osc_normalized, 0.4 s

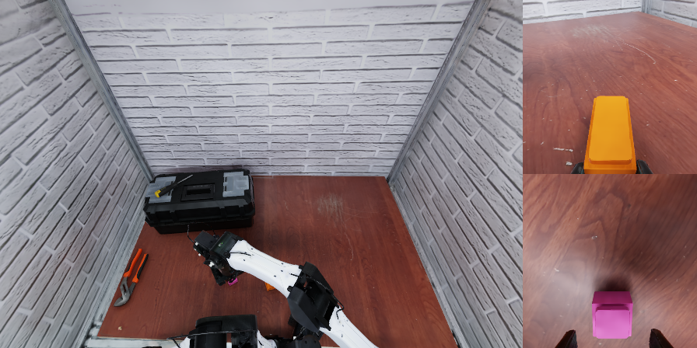R 273 129 53, 13 7 -99, 51 -86 1, 48. L 197 -149 32, 89 -40 -20, -41 -91 -2, 30. Camera -53 -12 891, 69 4 -72, 3 -100 -3

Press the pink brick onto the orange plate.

[-0.003, 0.001, -0.080, 0.000, 0.000, 0.000, -0.08, 0.000, 0.000, 0.000, 0.000, 0.000, 0.000, 1.00]
